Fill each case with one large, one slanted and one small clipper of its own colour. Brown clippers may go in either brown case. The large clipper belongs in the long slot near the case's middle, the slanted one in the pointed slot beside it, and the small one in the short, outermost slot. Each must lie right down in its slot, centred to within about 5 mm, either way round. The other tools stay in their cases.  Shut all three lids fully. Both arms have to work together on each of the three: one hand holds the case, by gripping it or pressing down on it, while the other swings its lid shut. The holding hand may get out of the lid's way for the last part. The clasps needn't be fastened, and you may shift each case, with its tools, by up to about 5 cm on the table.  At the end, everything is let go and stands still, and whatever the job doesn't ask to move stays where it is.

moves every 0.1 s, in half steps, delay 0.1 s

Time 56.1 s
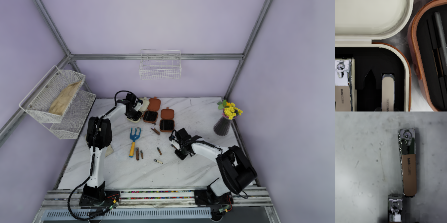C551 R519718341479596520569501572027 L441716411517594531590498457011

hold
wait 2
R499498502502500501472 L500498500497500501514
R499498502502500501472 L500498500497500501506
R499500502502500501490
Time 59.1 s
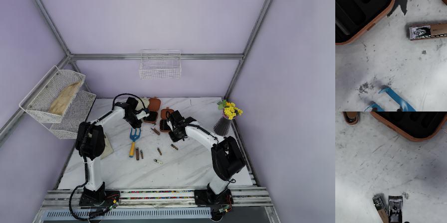C551 R510700361483595526587502549010 L450705384524596514561496421017

R496514565492544493490 L543474432506542490500
R499520564492546493490 L543476428506544490500
R499520560493542491490 L538478432506538490500
R500530563495544492490 L542476430507542488500
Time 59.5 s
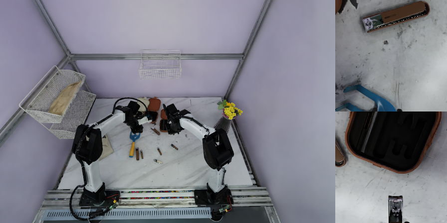C551 R507700373488595528595503532010 L455705374528596509545495411017

R499536564495546492490 L543476428505544487500
R501534557495542492490 L538478437505538487500
R504542556497540493490 L541480427505542487500
R509548552496540491490 L543482416504548486500
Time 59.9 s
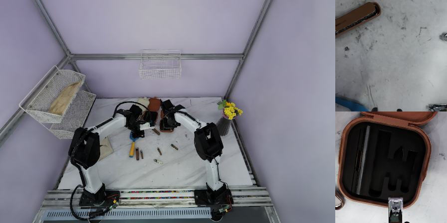C551 R504703383493595529599503515010 L460705365531595504528495404017

R510540538498530492490 L534482432504538489500
R511540532498526492490 L538484429504540486500
R516538524497522493490 L537490422504544486500
R514532523497518493490 L541496408502550485500
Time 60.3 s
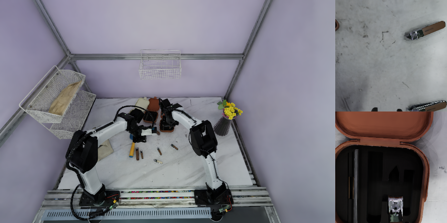C551 R503707389497595530600503503010 L464705356533594498509495401017

R516530516498514492490 L543494409502550485500
R516526508498510492490 L535490430503542483500
R515522507498508492490 L529490443503536483500
R513522505498506492490 L526490448502530485500
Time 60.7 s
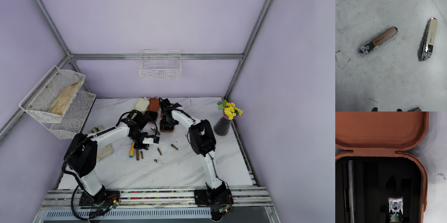C551 R503708391498595530600503499010 L469707345535593490486494401017

R513522505498506492490 L524492449501528487500
R513522505498506492490 L522490452501524487500
R513522505497506493490 L517486464503518488500
R511520504497506493490 L515486467503514488500
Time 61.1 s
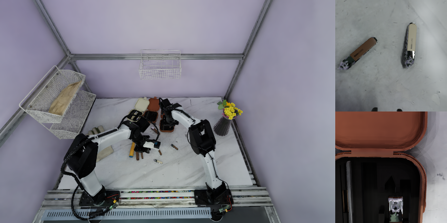C551 R504709391499595530600502499010 L471708340535593486475495403017

R508512502498504496490 L515486467500514488500
R504502500 L515488463500514488500
L515488463500516488500
L513488466499512490500
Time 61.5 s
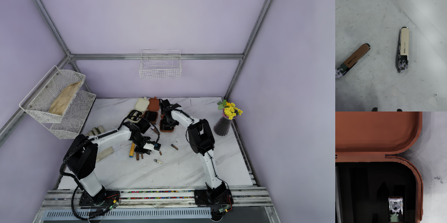C551 R505712392502596529600499496010 L473708338536592485470496405017

L513486470499510490500
L512486472499510490500
L509486473499508490500
L508486475499506490500
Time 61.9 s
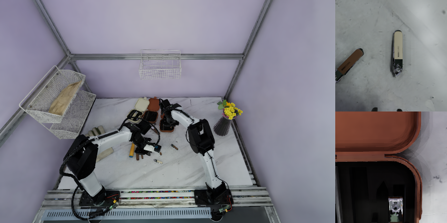C551 R505711392502596529600499496010 L473708336536592484466496406017

L507486476498506492500
L509484477498504492500
L509484477498504492500
L507486481498504492500
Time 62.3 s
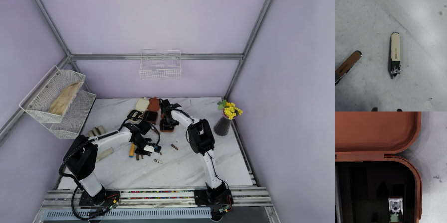C551 R505711392502596529600499496010 L474708335537592483465497406017

L504492489499502495500
L501498494
L499502497
hold
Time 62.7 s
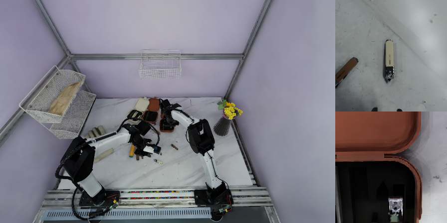C551 R505711392502596529600499496010 L475706333539590482464497407017

hold
hold
R503500502 L505506499500500500515
R507502504 L512510496500500500515
R509504505 L523522488500500500509
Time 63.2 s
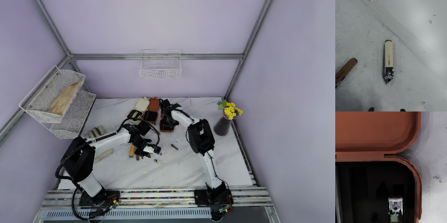C551 R505711392502596529600499496010 L475706333539590482463497407026

R509506508 L533532487
R504506505 L527528493
R502508504 L524534498498494503500
R499510502 L520538502498492503500
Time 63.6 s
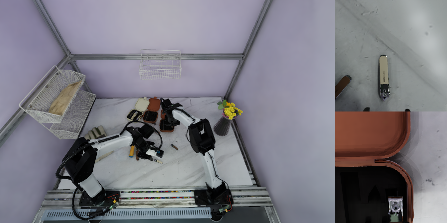C551 R507711393502596529600499495010 L479708330540590482460499408031

R499510502 L519542500497492505500
R499512502 L514538499497492505500
R499512502 L511534504500492504500
R498512499 L508532507500492504500
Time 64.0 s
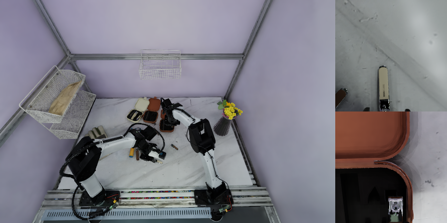C551 R507711393502596529600499495010 L482712329540590481461498408031

R498512499 L506534506500492504500
R498512499 L503534507499494506500
R499512497 L501534505499494506500
R499512497 L500532507499494506500
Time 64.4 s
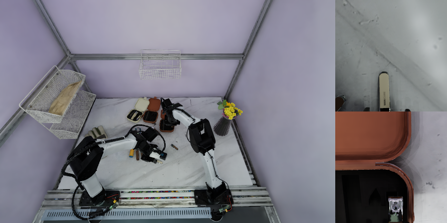C551 R507712393502596529600500496010 L484714328541589482462499408031

R501508498 L499528506499494506500
R501506498 L496524507499494506500
R501506498 L496522507499494506500
R501506498 L495522504499494506500
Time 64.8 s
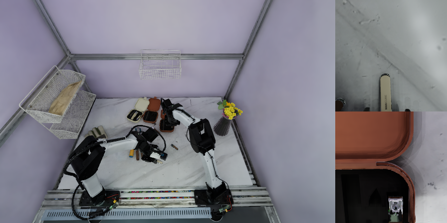C551 R507712393501596529600500496010 L484715329541589482462499408031

L495522504499494506500
L495520504499496506500
L495516504499496506500
L497510505
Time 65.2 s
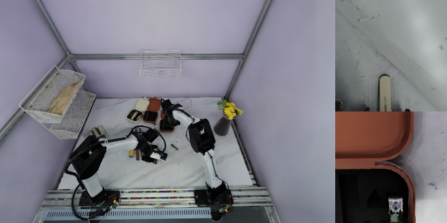C551 R507713393501596529600500496010 L484717329540590481463497407031

L499504506
L500500504
hold
hold
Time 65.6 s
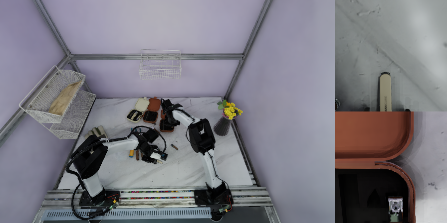C551 R507713393501596529600500496010 L483718329539590482464497407031

hold
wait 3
L502498501501500498469
R500502500 L502498501501500498469
R500504500 L502498501500500500488
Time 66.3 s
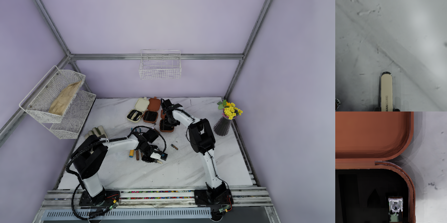C551 R507713393501596529600500496010 L483718329539590482464497407012

R501508498498502499490 L502498501500500500490
R501510498 L500498500500500500490
R501512498 L502498501500500500490
R501510498498500499490 L502492501
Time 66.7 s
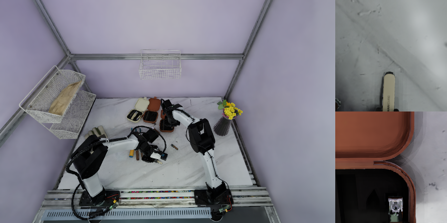C551 R507714393502596528600499496010 L483718329539590482464497407011

R501508498 L502488501
R501508498 L497478505500498500490
R501508498 L494470510500494500490
R501508498 L486462524501486503490
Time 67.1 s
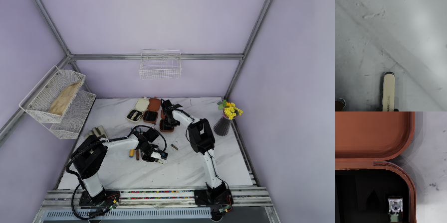C551 R507714393502596528600499496010 L484717330539590483464498407011

R501508498 L478454536501478503490
R501508498 L468450558502466501490
R501508498 L458450570503458502490
R501508498 L456456577502452504490
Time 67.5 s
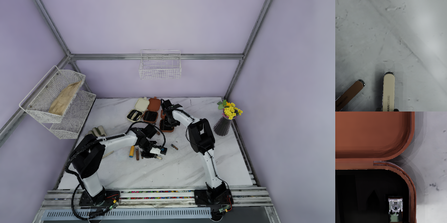C551 R507714393502596528600499496010 L481713336540591486475497403011

R501508498 L454462580502450504490
R502508497 L468470558501462503490
R503508495 L465476558501462503490
R502506497 L464478565501460503490
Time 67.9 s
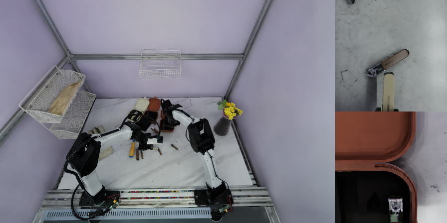C551 R507714393501596529600500496010 L475709347540592496497497400011

R502506497 L467484555501466503490
R502506497 L464490565501462503490
R502506497 L462498568498460503490
R502506497 L467500559498466503490
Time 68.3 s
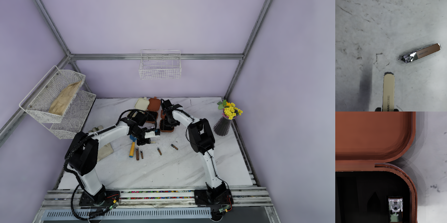C551 R507714393501596529600500496010 L470707357539592504515497401011

R502506497 L462498568501462503490
R502506497 L461496570501460503490
R502506497 L466496564502464501490
R502506497 L463496573502462501490
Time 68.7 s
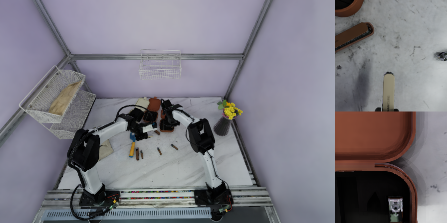C551 R507714393501596529600500496010 L464707367537592510533497406011

R502506497 L461496577502460501490
R502506497 L466496573502464501490
R502506497 L460498574502462501490
R502506497 L458498575502460501490
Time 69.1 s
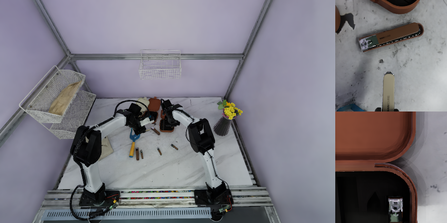C551 R507714393501596529600500496010 L459707377534592517550497413011

R502506497 L461498570503464499490
R502506497 L458500575503462499490
R502506497 L455502578503460499490
R502506497 L461502577503464499490
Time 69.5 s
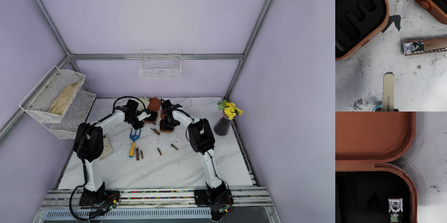C551 R507714393501596529600500496010 L453707388531592523564497423011

R502506497 L455504578503462499490
R502506497 L453506579503460499490
R502506497 L456506574503462499490
R502506497 L456508565503466499490
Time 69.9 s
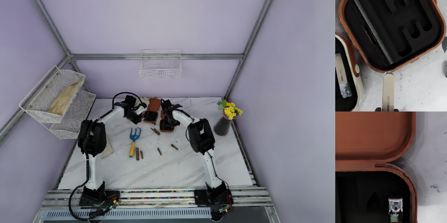C551 R507714393501596529600500496010 L447708400527592530577498436011

R502506497 L463510555502470501490
R502506497 L467508548502474501490
R502506497 L472506539502478501490
R502506497 L473506530502482501490
